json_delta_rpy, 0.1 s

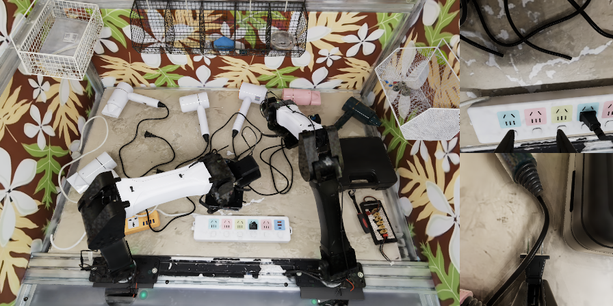R 469 -272 16, 12 -63 -76, -98 -21 2, 13. L 176 4 106, 7 -5 -100, -7 -100 5, 41. Camera -119 -17 898, 52 2 -86, 2 -100 -1

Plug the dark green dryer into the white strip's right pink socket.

{"right": {"position": {"x": -1.5, "y": 6.0, "z": 1.5}, "grip": 0.00}, "left": {"position": {"x": 2.4, "y": -0.8, "z": 2.0}, "rotation": {"roll": -1.8, "pitch": -0.8, "yaw": -1.5}, "grip": 0.44}}
